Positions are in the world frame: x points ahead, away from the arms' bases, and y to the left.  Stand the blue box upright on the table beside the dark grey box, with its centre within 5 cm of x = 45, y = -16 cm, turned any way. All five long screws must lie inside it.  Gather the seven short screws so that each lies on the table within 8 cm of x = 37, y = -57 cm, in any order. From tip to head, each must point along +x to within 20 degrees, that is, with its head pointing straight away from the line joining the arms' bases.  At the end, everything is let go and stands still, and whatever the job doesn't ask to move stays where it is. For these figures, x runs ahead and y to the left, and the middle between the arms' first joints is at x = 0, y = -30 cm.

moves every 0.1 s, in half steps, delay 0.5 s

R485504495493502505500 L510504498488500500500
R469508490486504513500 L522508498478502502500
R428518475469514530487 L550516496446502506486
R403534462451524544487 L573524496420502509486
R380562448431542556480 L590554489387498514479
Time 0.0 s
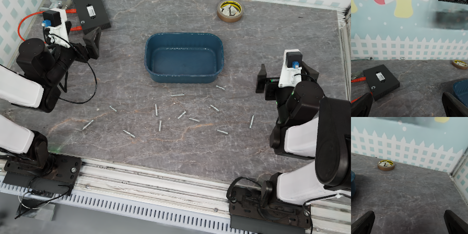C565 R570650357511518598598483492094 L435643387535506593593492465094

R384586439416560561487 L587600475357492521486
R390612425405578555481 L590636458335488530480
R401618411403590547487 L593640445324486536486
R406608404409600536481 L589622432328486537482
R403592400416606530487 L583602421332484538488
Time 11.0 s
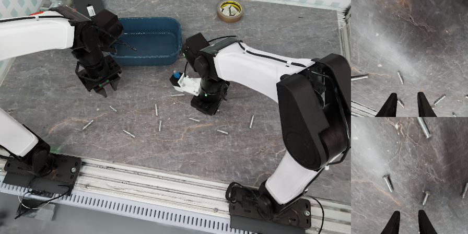C565 R518669333503600504546495588024 L452668344507600495579498562030

R487502507499496506500 L468516494501494514500
R487502509 L468516492501498514500
R489502508 L474514491500500512500
R491500508 L483508495500500508500
R493498507 L489502498
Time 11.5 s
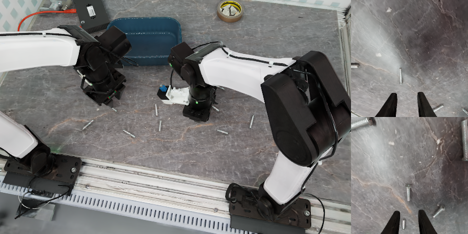C565 R514672329503600500532499595024 L454672341507600500564496577030

R497498505 L496502499
L497502496
L497502496
L497502496
L497502496
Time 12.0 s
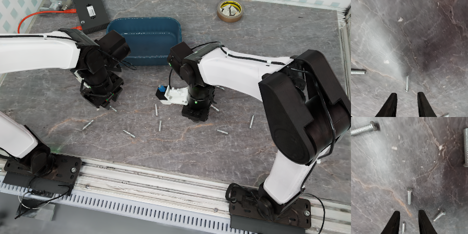C565 R512672330501600499530501595024 L451674341502600501563498578030

L499500496
L499500496
hold
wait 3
R498516500 L504516499500502500500
R496534499 L506532501500504500500
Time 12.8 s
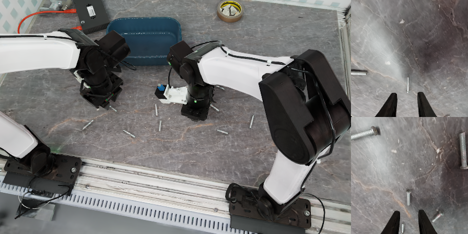C565 R512672330500600499530500595024 L450674341501600500563499578030

R496544499 L508544500
R499548496 L509548506502504498500
R499536496 L512536510504504497500
R499524496 L512524512503504495500
R499514496 L514514511503504495500
R501510494 L510512508
R502508491498500498490 L507510505502502498485
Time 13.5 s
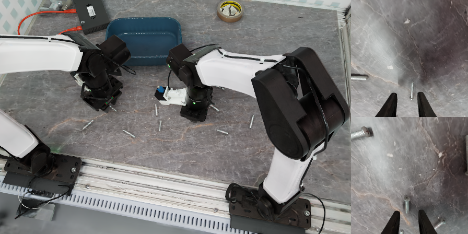C565 R512676331501600499530501595024 L449678339499600499563502578030

R504508491497502496490 L507510505502502498485
R504508489497502496494 L507508503500502498492
R502506491 L505508505
R502504491 L505506503
R502504491 L505506503
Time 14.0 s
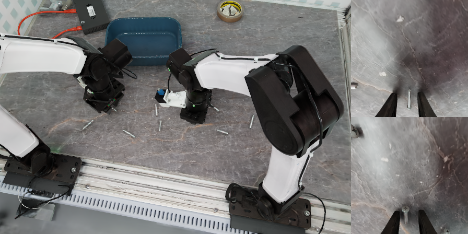C565 R511679331500600500530500595022 L450681340500600500564500577026

R503504493498500498485 L506504501500502500485
R503502493498500498485 L506504501500500498485
R503496493 L499494496
R503488495 L501484496
R503464495 L499460496
